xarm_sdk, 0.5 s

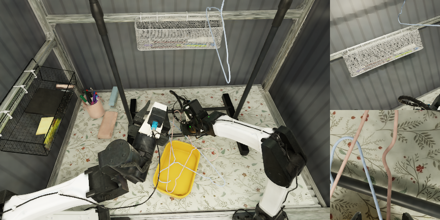R 382 -42 114, 51 26 -82, 26 -95 -14, 34. L 215 74 460, 94 -30 15, -23 -92 -32, 46. Camera -133 51 871, 64 0 -77, -3 -100 -3
right.set_servo_cartesian([381.7, -41.7, 113.6, -170.2, -33.6, 10.0])
right.set_gripper_position(316)
left.set_servo_cartesian([214.5, 73.6, 460.1, -64.5, -69.0, -131.4])
left.set_gripper_position(426)

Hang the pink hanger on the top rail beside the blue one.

right.set_servo_cartesian([380.3, -46.4, 102.1, -169.9, -32.0, 10.5])
right.set_gripper_position(314)
left.set_servo_cartesian([214.6, 73.5, 460.0, -64.4, -69.0, -131.5])
left.set_gripper_position(428)
